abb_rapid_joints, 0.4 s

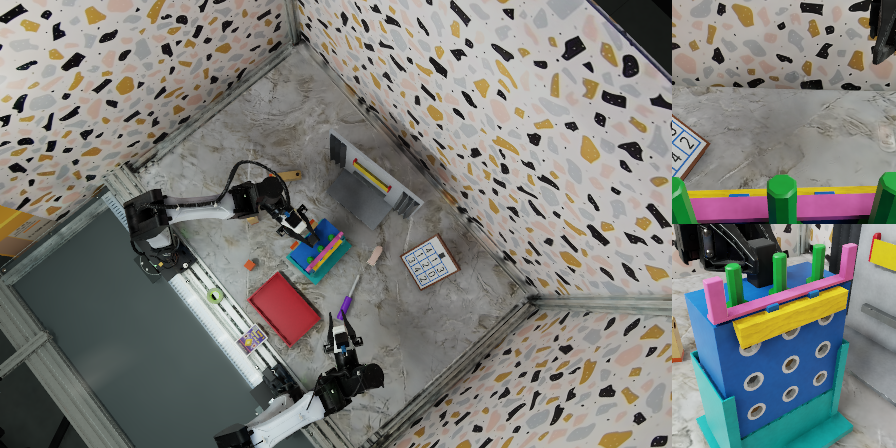R joints -14 60 36 -13 -74 -35, 262 -207 232, 46 87 -17, 89 -46 1, 28. L joints -26 100 61 24 58 13, 344 -12 236, 11 -98 -14, -99 -11 0, 22. Camera 289 -169 1508, 10 12 -99, 76 -65 0
T_ROB_R: MoveAbsJ [-14.2,60.4,36.3,-13.2,-73.5,-35.2], vmax, fine, tool0;
T_ROB_R: g_MoveTo 27.9;
T_ROB_L: MoveAbsJ [-25.5,99.8,60.8,23.5,57.8,12.6], vmax, fine, tool0;
T_ROB_L: g_MoveTo 22.0;

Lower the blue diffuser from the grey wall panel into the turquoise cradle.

T_ROB_R: g_MoveTo 27.6;
T_ROB_L: MoveAbsJ [-25.5,100.0,60.9,23.3,57.9,12.6], vmax, fine, tool0;
T_ROB_L: g_MoveTo 42.2;
